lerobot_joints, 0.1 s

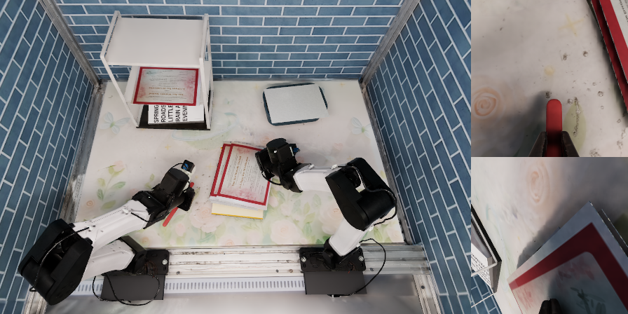R joints 31 100 39 19 0 90, 357 -94 43, 63 38 -67, -58 -34 -74, 0. L joints -37 68 22 -8 -7 -9, 231 159 42, 53 -24 -81, -43 -90 -1, 12. Camera -123 17 963, 46 -3 -89, -2 -100 2
{"right_j1.pos": 31.3, "right_j2.pos": 99.9, "right_j3.pos": 38.7, "right_j4.pos": 18.9, "right_j5.pos": -0.4, "right_j6.pos": 90.1, "right_grip.pos": 0, "left_j1.pos": -37.3, "left_j2.pos": 67.8, "left_j3.pos": 21.5, "left_j4.pos": -8.5, "left_j5.pos": -7.4, "left_j6.pos": -9.1, "left_grip.pos": 13}

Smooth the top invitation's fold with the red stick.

{"right_j1.pos": 31.5, "right_j2.pos": 98.2, "right_j3.pos": 40.1, "right_j4.pos": 20.5, "right_j5.pos": -0.1, "right_j6.pos": 90.4, "right_grip.pos": 0, "left_j1.pos": -34.5, "left_j2.pos": 66.3, "left_j3.pos": 19.6, "left_j4.pos": -1.0, "left_j5.pos": -5.6, "left_j6.pos": -6.3, "left_grip.pos": 0}
